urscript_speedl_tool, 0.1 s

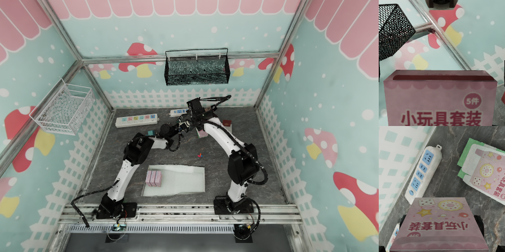R 24 703 589, -6 73 68, 53 60 -60, 85. L 11 741 618, 85 -36 38, 52 62 -59, 65. Camera 922, -2 80 60, 100 2 0

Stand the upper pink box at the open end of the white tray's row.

speedl(in_tool([0.000, 0.002, 0.013, 0.00, 0.00, 0.00]), a=5) # right
rq_move(21) # right
speedl(in_tool([0.000, 0.000, 0.000, 0.00, 0.00, 0.00]), a=5) # left
rq_move(88) # left
